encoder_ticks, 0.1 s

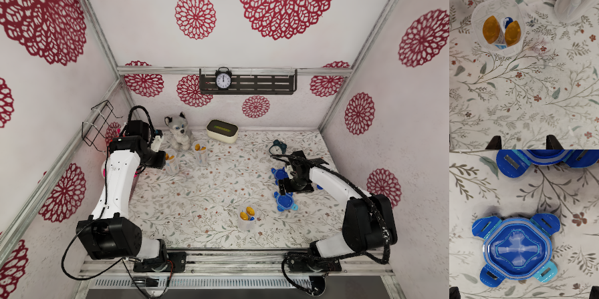R joints 10 87 59 -57 1 5, 272 -257 95, 12 -1 -99, 10 -100 2, 92. L joints 5 83 86 -70 6 12, 321 320 251, 41 -6 -91, -14 -99 0, 33. Camera -130 53 879, 64 0 -77, 0 -100 0
2158,3041,2716,1395,2061,2107,92,2104,2988,3022,1252,2115,2189,33

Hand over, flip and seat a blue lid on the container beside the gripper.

2164,3046,2710,1381,2049,2110,93,2090,2785,2878,1289,2128,2166,32
